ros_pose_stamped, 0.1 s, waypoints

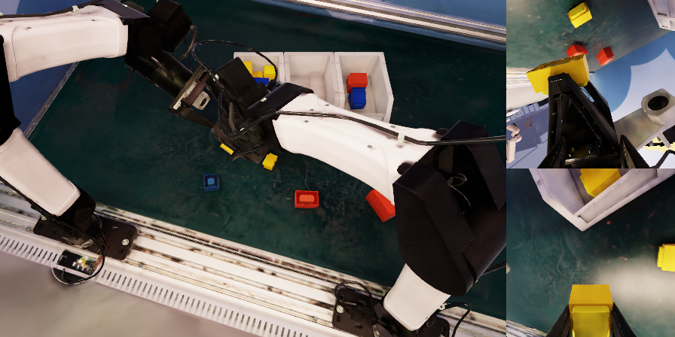R 241 60 109, 29 36 -89, -19 -88 -43, 31. L 247 78 173, -18 -87 -47, 84 -38 39, 49. Camera -87 -78 699, 42 13 -90, 28 -96 -1
right_pose: {position: {x: 0.2413, y: 0.0597, z: 0.1088}, orientation: {x: -0.963, y: 0.126, z: -0.124, w: 0.204}}
right_gripper: {position: 0.0309}
left_pose: {position: {x: 0.2467, y: 0.0781, z: 0.1728}, orientation: {x: 0.768, y: 0.378, z: -0.316, w: 0.409}}
left_gripper: {position: 0.0486}

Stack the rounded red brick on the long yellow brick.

right_pose: {position: {x: 0.2377, y: 0.0466, z: 0.1314}, orientation: {x: -0.960, y: 0.127, z: -0.132, w: 0.214}}
right_gripper: {position: 0.0000}
left_pose: {position: {x: 0.2456, y: 0.0636, z: 0.1624}, orientation: {x: 0.824, y: 0.289, z: -0.229, w: 0.431}}
left_gripper: {position: 0.0477}
